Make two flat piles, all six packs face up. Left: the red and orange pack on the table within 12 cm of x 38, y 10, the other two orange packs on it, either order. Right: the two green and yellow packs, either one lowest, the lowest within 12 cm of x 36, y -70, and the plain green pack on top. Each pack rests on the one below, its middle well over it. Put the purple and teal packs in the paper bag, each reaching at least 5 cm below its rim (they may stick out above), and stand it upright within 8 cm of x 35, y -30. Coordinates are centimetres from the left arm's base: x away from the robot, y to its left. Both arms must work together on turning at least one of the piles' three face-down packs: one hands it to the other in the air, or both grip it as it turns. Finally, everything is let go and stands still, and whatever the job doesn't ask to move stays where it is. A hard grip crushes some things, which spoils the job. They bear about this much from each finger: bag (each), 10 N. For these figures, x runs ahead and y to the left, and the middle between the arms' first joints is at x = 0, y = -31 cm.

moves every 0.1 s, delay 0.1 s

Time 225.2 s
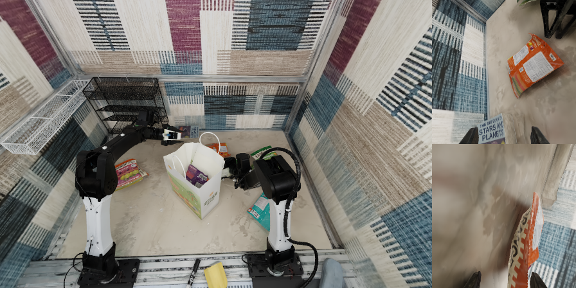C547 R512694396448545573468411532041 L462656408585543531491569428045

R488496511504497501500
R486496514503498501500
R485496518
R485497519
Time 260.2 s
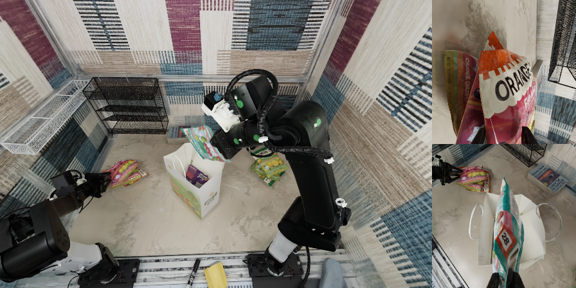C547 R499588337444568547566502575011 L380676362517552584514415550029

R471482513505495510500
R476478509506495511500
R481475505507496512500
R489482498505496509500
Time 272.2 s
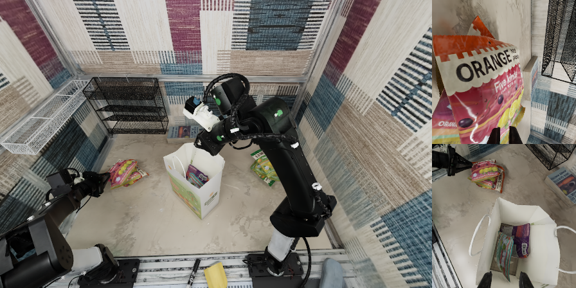C547 R489595341439570536552502585023 L383669359518552584513415551008

R508501499500504500527 L502492495
R517504498501508500513 L505482487500500501500
R524507500502513500500 L509475481
R533508503503519500500 L516468476497501505531
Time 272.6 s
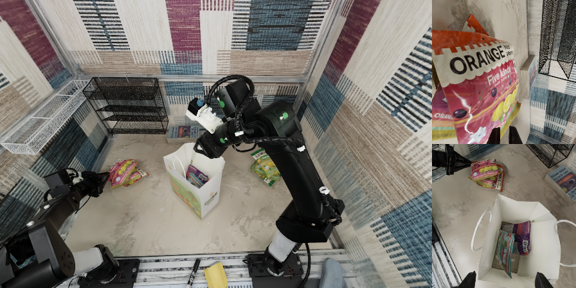C547 R492596339439570537554503584050 L384665357517551584514414549008

R538506506505523501500 L521464474496501509531
R550508508506531501500 L527461474494501514516
R561512509506537501500 L531461473492501518500
R573514509507544502500 L528468473490500518500
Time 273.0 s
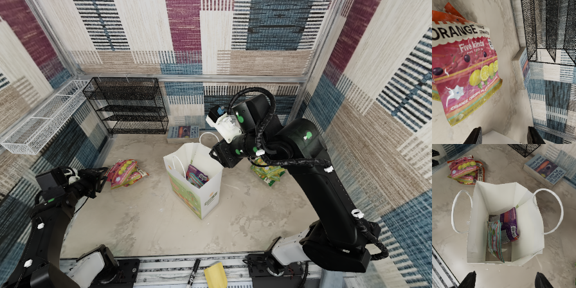C547 R506598337448569551571501570050 L393651350515550585526415546039

R581514509508548502500 L521474474489497518500
R585515508508550502500 L510487478489495514500
R587515508508551501500 L502494483490494512500
R573514509506544500500 L493501489492493508500
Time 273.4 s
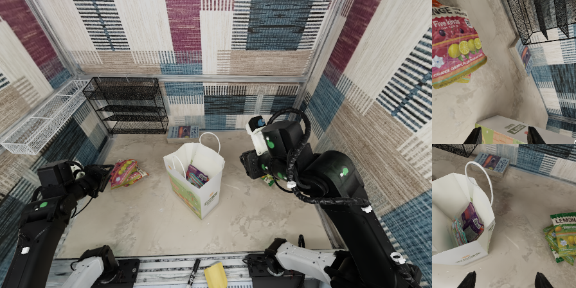C547 R531603335474563573594500533050 L404640344511555583542422546039

R558512509504536500500 L491501494495493505500
R534507509503523499500 L492499497497495503500
R516506510501514498500 L494496499499496503500
R506505509500507497500 L495495500499497502500
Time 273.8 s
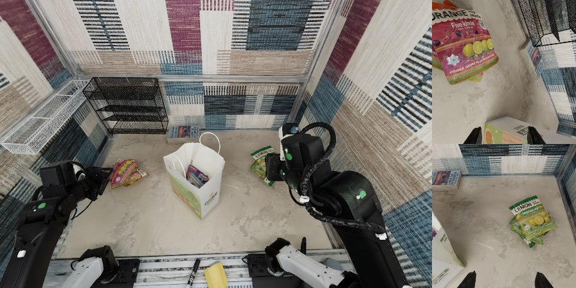C547 R549605335498558581600502501050 L403641342506560580544426552039

R503504508500505497500 L495495500500497502500
R502505508499504497500 L496495501
R501505508499503497500 L497497501
R500506507499502497500 L499499501
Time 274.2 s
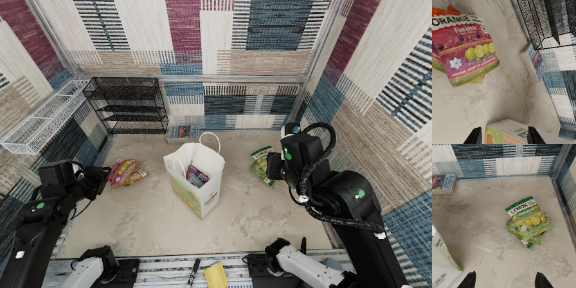C547 R550605336501558582600502497050 L402640342503560580544427553039

R500505505
R500502502
hold
hold
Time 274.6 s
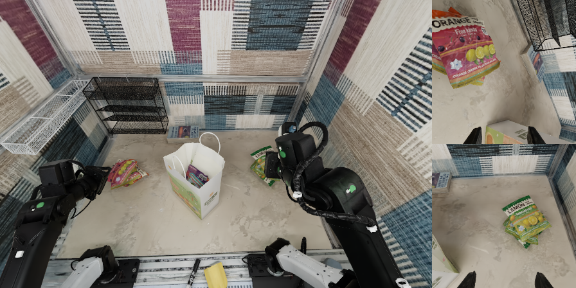C547 R550606337504559581600500495050 L402640342502560580544427553039

hold
hold
hold
hold
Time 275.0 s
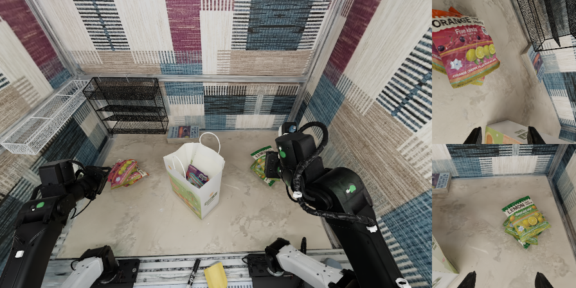C547 R550606337504558581600500495050 L402640342502560580543427553039

hold
hold
hold
hold
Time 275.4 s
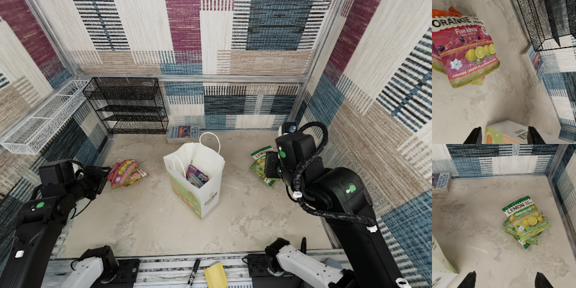C547 R550606337504558581600500495050 L402640342502560580543427553039

hold
hold
hold
hold
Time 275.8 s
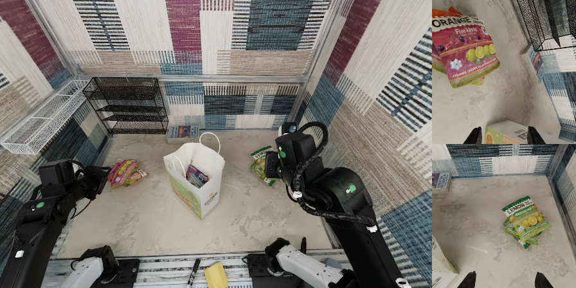C547 R550606337504558581600500495050 L402640342502560580543427553039

done
